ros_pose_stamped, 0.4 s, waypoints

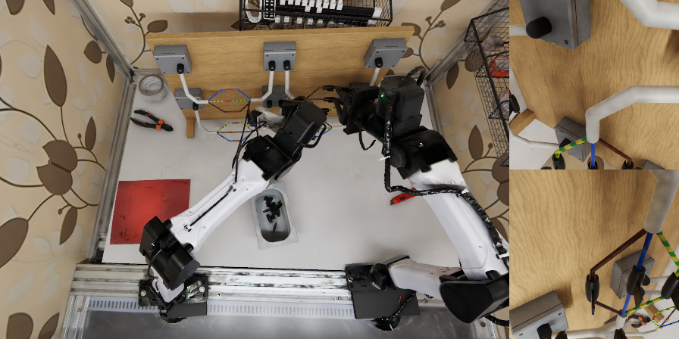R 429 -168 314, 81 31 -50, -53 2 -85, 27. L 423 -78 280, 82 -31 -49, 51 -1 86, 46. Camera 66 55 886, 32 -1 -95, -6 -100 -1
right_pose: {position: {x: 0.4285, y: -0.1680, z: 0.3139}, orientation: {x: -0.659, y: 0.562, z: -0.239, w: 0.439}}
right_gripper: {position: 0.0269}
left_pose: {position: {x: 0.4233, y: -0.0778, z: 0.2797}, orientation: {x: 0.664, y: 0.552, z: 0.250, w: 0.438}}
left_gripper: {position: 0.0458}

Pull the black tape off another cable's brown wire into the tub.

right_pose: {position: {x: 0.4311, y: -0.1683, z: 0.3163}, orientation: {x: -0.660, y: 0.558, z: -0.242, w: 0.442}}
right_gripper: {position: 0.0272}
left_pose: {position: {x: 0.4352, y: -0.0809, z: 0.2712}, orientation: {x: 0.669, y: 0.549, z: 0.256, w: 0.431}}
left_gripper: {position: 0.0455}
